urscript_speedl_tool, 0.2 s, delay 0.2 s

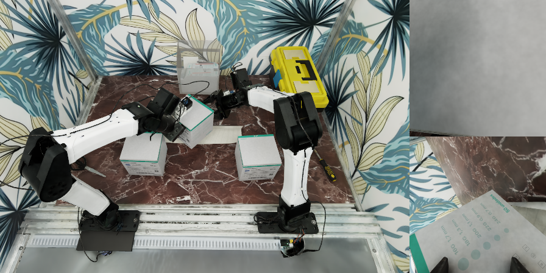R -6 705 612, -86 50 10, 41 80 -43, 56. L -113 683 506, 23 83 50, 71 21 -67, 55. Camera 832, -1 83 56, 100 1 0

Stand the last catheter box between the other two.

speedl(in_tool([-0.137, 0.043, -0.019, -0.25, -0.58, -0.31]), a=5) # right
rq_move(108) # right
speedl(in_tool([-0.122, 0.120, -0.086, 0.49, -0.10, -0.51]), a=5) # left
rq_move(107) # left
